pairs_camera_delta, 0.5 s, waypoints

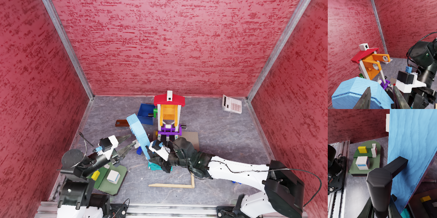R -51 221 746, -87 12 48, 27 -69 67, 18. L -124 116 610, 82 -47 32, 56 76 -32, 34. Camera 898, 1 -65 -76

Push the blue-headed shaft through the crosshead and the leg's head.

R: position x=+12 y=-5 z=-56 rotation rx=+6.3 ry=+0.1 rz=+14.8 grip=-18 | L: position x=-32 y=+24 z=+60 rotation rx=-17.1 ry=-8.6 rz=-1.9 grip=+1
